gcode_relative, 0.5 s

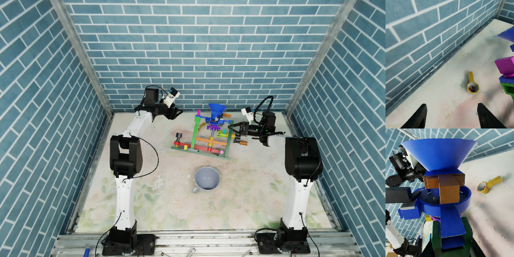R 501 -145 150, 30 94 -14, 50 -28 -82, 34. L 604 132 186, 57 -65 -51, -75 -66 1, 63. Camera -126 62 903, 64 -1 -77, -1 -100 1

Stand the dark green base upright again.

T1 G91 G1 X-0.6 Y0.6 Z0.8 A-0.2 B-0.2 C0.5 S16.3
